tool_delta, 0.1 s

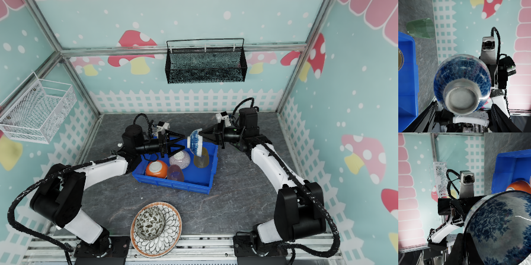R 8 580 467, -96 19 21, 18 98 -5, 4. L -77 629 461, 98 7 19, 8 -100 -2, 67. Camera 880, -1 77 63, 100 1 0

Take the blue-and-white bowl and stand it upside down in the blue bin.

R500500500500500500496 L500497500501501499501
